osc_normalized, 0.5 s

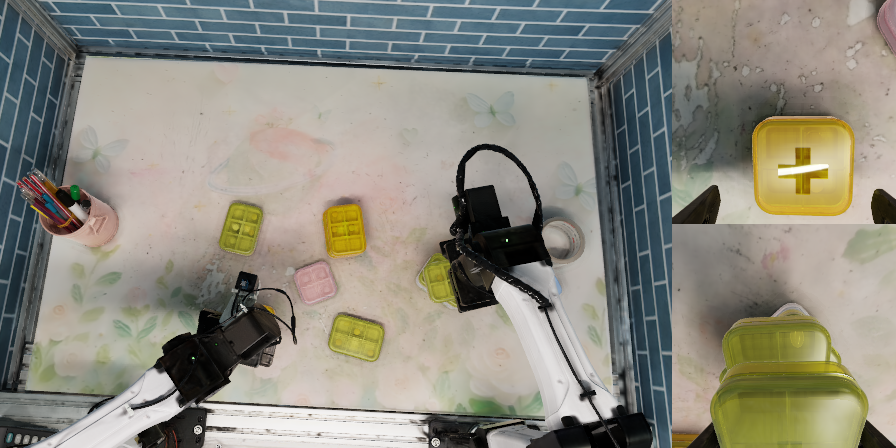R 286 -239 107, -3 -1 -100, -96 -26 3, 70. L 186 138 55, 31 -5 -95, -20 -98 -2, 88. Camera 174 -27 948, 23 1 -97, 5 -100 0

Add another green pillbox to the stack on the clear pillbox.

[0.003, -0.001, -0.073, 0.005, 0.000, 0.011, -0.43, -0.001, -0.004, -0.176, -0.004, 0.000, -0.010, -0.89]
